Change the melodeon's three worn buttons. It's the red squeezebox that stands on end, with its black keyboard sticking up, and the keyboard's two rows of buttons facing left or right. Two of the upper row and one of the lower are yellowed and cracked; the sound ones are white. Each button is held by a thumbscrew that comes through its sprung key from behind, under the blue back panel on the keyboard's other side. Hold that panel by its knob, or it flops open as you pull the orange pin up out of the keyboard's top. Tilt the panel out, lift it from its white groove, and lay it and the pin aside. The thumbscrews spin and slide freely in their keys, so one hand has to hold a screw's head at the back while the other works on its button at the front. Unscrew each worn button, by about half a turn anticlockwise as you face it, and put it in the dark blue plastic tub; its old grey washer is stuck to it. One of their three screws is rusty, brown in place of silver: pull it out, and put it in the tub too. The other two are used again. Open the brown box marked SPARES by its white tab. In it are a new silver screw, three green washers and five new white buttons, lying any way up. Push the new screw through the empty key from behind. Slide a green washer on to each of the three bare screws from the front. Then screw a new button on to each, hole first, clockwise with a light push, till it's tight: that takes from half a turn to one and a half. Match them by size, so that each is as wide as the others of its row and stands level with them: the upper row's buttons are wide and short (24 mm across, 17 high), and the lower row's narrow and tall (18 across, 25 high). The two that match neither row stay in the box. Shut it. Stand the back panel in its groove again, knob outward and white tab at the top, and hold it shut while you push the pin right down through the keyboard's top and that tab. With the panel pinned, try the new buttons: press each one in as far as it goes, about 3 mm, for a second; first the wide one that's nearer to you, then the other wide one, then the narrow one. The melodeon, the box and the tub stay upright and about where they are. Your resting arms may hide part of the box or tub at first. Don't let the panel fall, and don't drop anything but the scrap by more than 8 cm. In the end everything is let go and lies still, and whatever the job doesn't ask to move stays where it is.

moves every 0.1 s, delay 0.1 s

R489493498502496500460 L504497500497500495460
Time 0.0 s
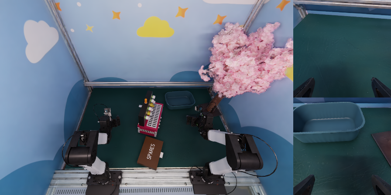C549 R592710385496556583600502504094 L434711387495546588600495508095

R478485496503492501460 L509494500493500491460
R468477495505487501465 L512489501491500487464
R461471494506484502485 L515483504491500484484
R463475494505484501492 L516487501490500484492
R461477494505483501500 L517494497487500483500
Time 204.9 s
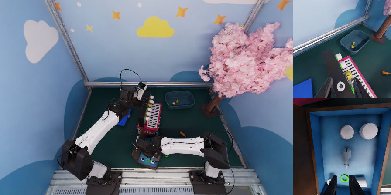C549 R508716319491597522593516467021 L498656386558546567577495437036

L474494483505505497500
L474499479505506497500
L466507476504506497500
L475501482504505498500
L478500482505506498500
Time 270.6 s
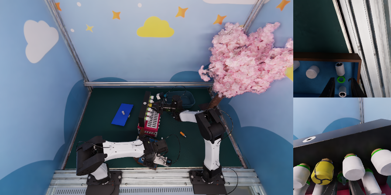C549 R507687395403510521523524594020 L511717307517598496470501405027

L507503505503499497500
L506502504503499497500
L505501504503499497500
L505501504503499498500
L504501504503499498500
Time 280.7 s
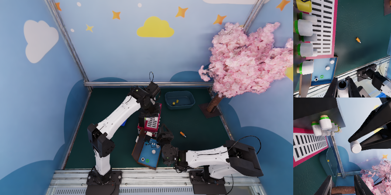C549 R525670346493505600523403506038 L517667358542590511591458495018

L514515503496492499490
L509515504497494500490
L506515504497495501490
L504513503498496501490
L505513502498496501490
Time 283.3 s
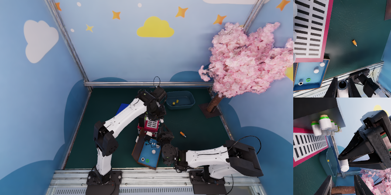C549 R525670347493505600523403507038 L524675358543590508590456507018

R501498500498494501500
R501498500498494501500
R501501500497494500500
R500504503497494499500
R500505506498495499500
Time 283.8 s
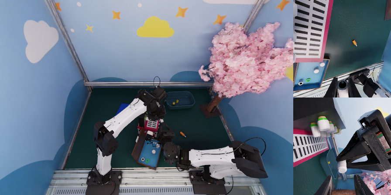C549 R525669348488507599524403510038 L524675358543590508590456507018

R500504508498496499500
R499504507499497499500
R498504506499497499500
R498503504
R497503505
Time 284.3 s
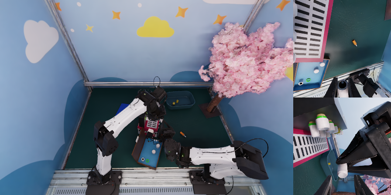C549 R526670351487509599524404512038 L524675358543590508590456507018

R497503506
R497502505
R496501502
R496499500
R497499500
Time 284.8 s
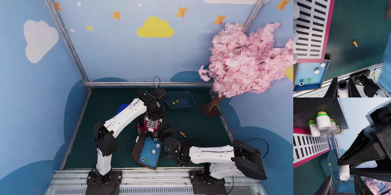C549 R526671353487510599523403513038 L524675358542590509590457507018

R497498500
R497498500
R497498500
R498498500
R499498500
R499498500
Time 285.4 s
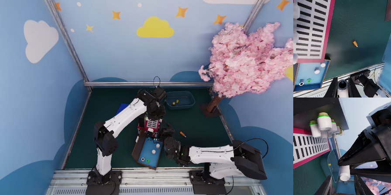C549 R525671353486510599522403513038 L524675358542590509590457507018

hold
hold
hold
hold
hold
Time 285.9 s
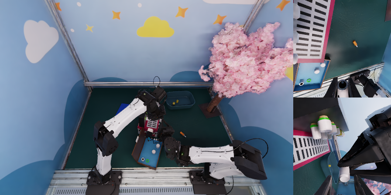C549 R525670353485510598522403513038 L524675359543590509590457507018

R501499501
R500499502
R500499503501501501500
R499499504502501501500
R500498503
R500498502
R501499501 L501500498
L501500498
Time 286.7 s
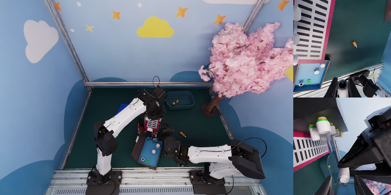C549 R524670353485508599523403511038 L524674359543590510590456507018

hold
L501500498
L500501498
L500501498
L500501498
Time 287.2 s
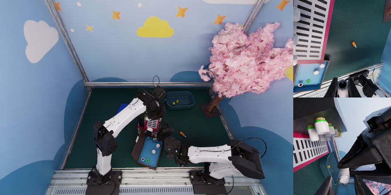C549 R524670354485508599523403511038 L524674359543589510589456507018

L500501498
L500501498
L500501498
L500501498
L500501498
L500501498
L500501498
L500501498
L500501498
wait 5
R501500501500500500463
R501500501500500500463
R499500499500500499484 L499500502
R499500499500500499484 L499500502
R499500499500500499484 L499500502
L499500502
L499500502
L499500502
L500500502
hold
L500500502
hold
L500500502
hold
L499500502
hold
hold
L500500501501500500521
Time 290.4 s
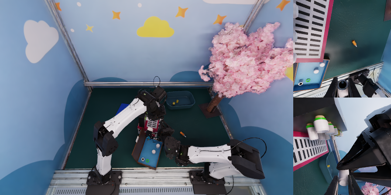C549 R525670354486507599523403511018 L524674358543590509590456507018

L500500501501500500521
L500500502501500500518
L501500506
L502499506503499500500
L502499506503499500500
R499498493 L499494505
R500498486 L496488504
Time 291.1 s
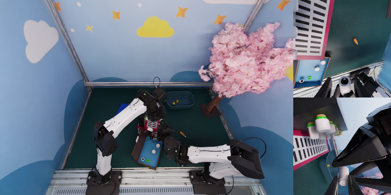C549 R525670354487508599522403511018 L523675357543590507590457508037

R501500489501495501490 L490478501502499498500
R502501495503491500490 L483470497501498497500
R504504507505486499490 L470470491500495494500
R502506515506482497490 L461469487499492490500
R498501514506482499490 L465475485499493490500
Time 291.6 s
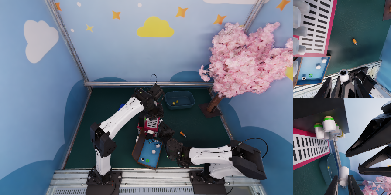C549 R526673354478507597517402511018 L516668355545589509588454510037

R493498511507479500490 L468480488498493487500
R490498510508477500490 L470486492496492485500
R492500510507478499490 L470492494495492485500
R491503511508476497490 L468490498495491482491
R488505511508474497490 L469490500495492479491
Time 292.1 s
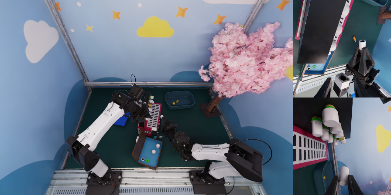C549 R527674362463503593513401509018 L502663351555583511580444521036

R489505507507477497490 L477493502496495482494
R488505506508475497490 L478497506495496480500
R488502507509472497490 L478501510495497478500
R489504512510470496490 L475507517493497475500
R488501513511469496490 L477509523493497474500
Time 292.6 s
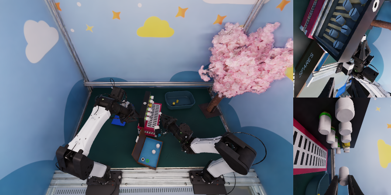C549 R526679371443503582505400507018 L488665354570571512563432538029

R484492502511473499490 L491503516496501479500
R484490499511474499490 L497508521494502480500
R487493501511474499490 L498511525493502479500
R490497503509478498490 L497511524493500481500
R494501505508479497490 L497513528492499481500
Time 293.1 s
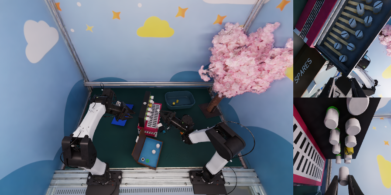C549 R524680381423499563501400500018 L481672365584553509543424549029

R493502502508478497490 L502511529492500481500
R493502502508479497490 L503511529492500482500
R495505504507480497490 L505510535492499482500
R495506502507480496490 L507506538492499482500
R495507502506481496490 L509504539492498482500
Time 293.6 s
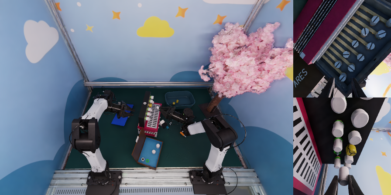C549 R523680386411497545499400491018 L482680376592539504530424558029

R497509502505482496490 L511507539489498483500
R498512502503483496490 L514507538487498483500
R498514502501485496490 L516505538487499484500
R496514501500486496490 L518504535487499485500
R494514500500488496490 L520502530486500486500
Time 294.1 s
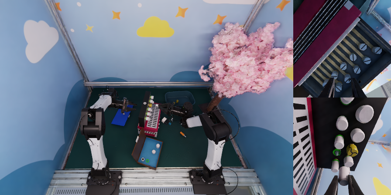C549 R522680390405496530499401483018 L485686390596527503518428567029

R496512499499491497490 L516498519489500488500
R492513498498494497490 L513497516491500490500
R488512498497496498490 L511497514491500491500
R485511499496497498490 L512499511492501492500
R484511499496498498490 L514501508492502493500
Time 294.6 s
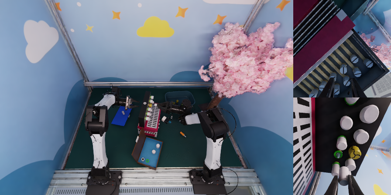C549 R519681392403497523498402480018 L490687398598519502511434574029

R489511499496499498490 L515498502494503494500
R494511500496500499490 L514496499495504495500
R498512500496500499490 L513497497496504495500
R499511500497500499490 L510498497496504495500
R499509499497500499490 L509499496495503496500
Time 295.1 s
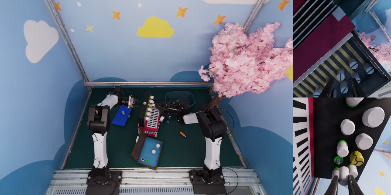C549 R516682392402498522498402481018 L495687398599517499512434575029

R499508499 L509499496496503496500
R499508499 L510499495496504496500
R499507499 L508499496496503496500
R499505499 L506499497496503496500
R499503498 L504499498496502496500
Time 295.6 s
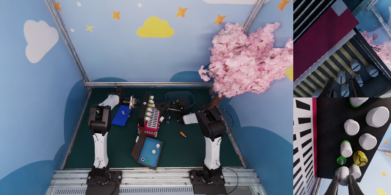C549 R516683392402499522497401483018 L497687397599516497513435574029

R500502498 L503499498496502496500
R500502499 L503499498496502496500
L503500498495502497500
L503500499496501497500
L502500499497501498500
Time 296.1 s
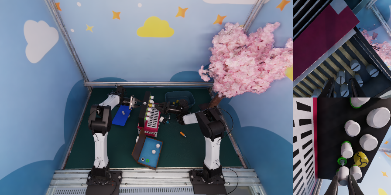C549 R516683392402499522497401483018 L497687397599514496512435575029

hold
hold
hold
hold
hold
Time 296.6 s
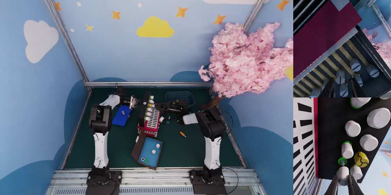C549 R516684392402499522497401484018 L498686396599513495512436576029

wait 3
L500501499
L501502499
L501503498
L503503496499501501500
L505502495
L507500495500502501500
L508500495
L506500496
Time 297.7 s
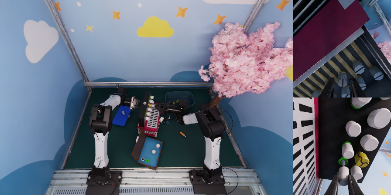C549 R516684392402499522497401484018 L499687395599513494513438577029

L505500497501501500500
L504499497501501500500
L503498498
L502498498
L501498499
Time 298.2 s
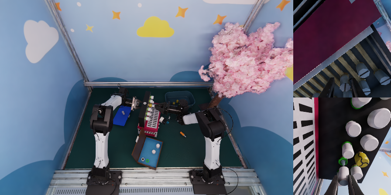C549 R516684392402499522497401484018 L501687394599513492514438577029

L500498499
L500498499
L500498499
L500498499
L500498499
L500497499502501500500
R500500499 L500495499503501500500
R499500499 L500495500503501500500
R498501499 L501495501
R498500499 L501496501502500500495
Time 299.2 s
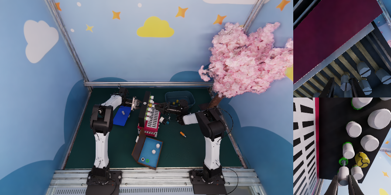C549 R516684391402499522497401484018 L501687393599513491515437576029

R498500499 L501496502502500500495
R498500499 L500497502502500500483
L500497501501500500485
L500498500500500501492
L500499500500500501494
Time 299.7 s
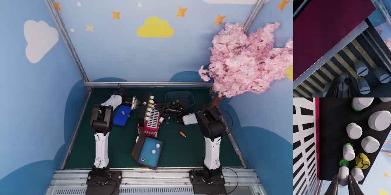C549 R515684391402499522497401484018 L501686394599513492515435575016

L500499500500500501494
L500499500500500500494
L502499499500500500504
L503499499
L505499499500501500500
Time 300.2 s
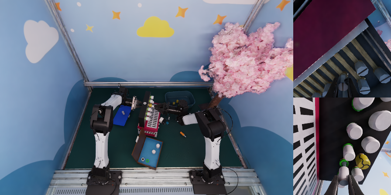C549 R515684391402499522497401484018 L501686394599514492515436575016

L506499498
L505499498
L505499499
L504499499
L504499499
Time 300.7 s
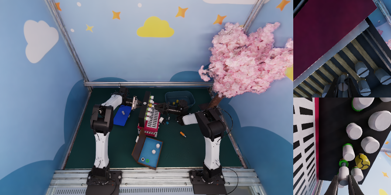C549 R515684391402499522497401484018 L502686394599514491516435575016

L503499499
L503499499
L502499499
L502499498
L502499498
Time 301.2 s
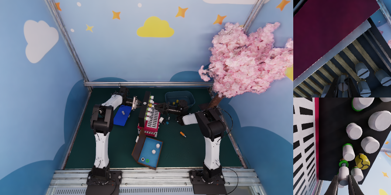C549 R515684391402499522497401484018 L502686394599514491516437576016

L502500498
L502499499
L502499499
R499500500 L502499498
R497500500 L501499498
R494500501 L501499499
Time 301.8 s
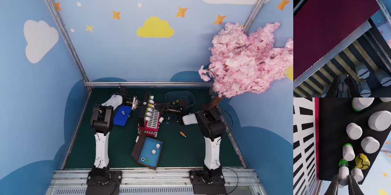C549 R515684391402499522497401484018 L502686394599513491515436576016

R493500502 L501499498
R494498503 L501499498
R494497503 L501499499
R493497503
R493497503
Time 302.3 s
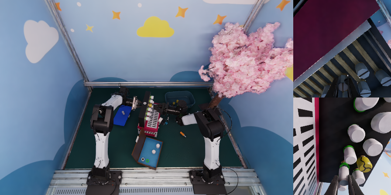C549 R514685391403499523497401484018 L502686394599513491515436576016

R494498502
R495498502
R494497502478498504490
R494497502457497509490
R495497502438496513490
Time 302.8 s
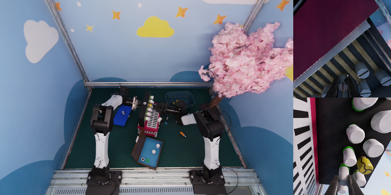C549 R513684391403499522500400496018 L502686394599513491515436575016

R496497502428497515490
R497498503423497516490
R497498503420497516490
R498498503419497517490
R498499503418497517490
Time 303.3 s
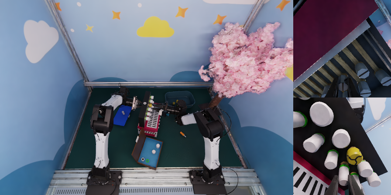C549 R513685392402499522516426566018 L502686394599513491515436575016

R498499503418497517490
R498499503418497517490
R497499503418496517490
R497499503418496517490
R497499503419496517490
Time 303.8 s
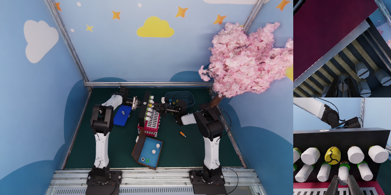C549 R513687393402498522521524595018 L502686394599514491516436575016

R497500503419496517490
R497500503419496517490
R497500503420496517490
R497499503420496517490
R497500503420496516490
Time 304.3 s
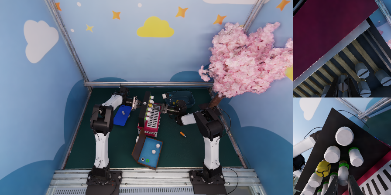C549 R513688391403498522506594534018 L502686394599514491516436575016

R497499502442497512490
R497499502463498507490
R498499502481498504490
R498499502489499502490
R500500500500500500490
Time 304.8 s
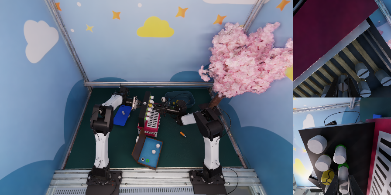C549 R513688391403498522495599488018 L502686394599514491516436575016

R500500500500500500490
hold
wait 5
L501499500523504497500
L501499500545507494500
L500499500562510492500
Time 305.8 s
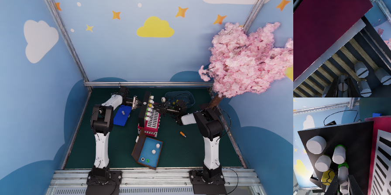C549 R513688390402498522495599487018 L502686394599514491516429568016

L499500500571512491500
L499501500575512490500
L499502500577513489500
R498499501 L498502500578513488500
R497499501 L499503500579513488500
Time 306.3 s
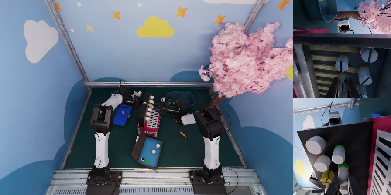C549 R513688390403498522495599487018 L502685394598515490514402488016

R495499501 L498503500579513489500
R495499501 L498503500580513489490
R496499501 L497504501580513489490
R496498501 L497504501580513489504
R496499501 L497504502579512489500
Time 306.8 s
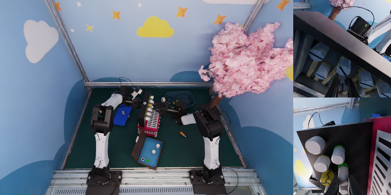C549 R512688391403498522495599488018 L502685393598516487494462408016

R496499501 L497505502579512489500
R496499501 L497504503580512488500
R496498501 L497504503581512488500
R496498501 L497504504559509491500
R497498501 L497504504536505493500
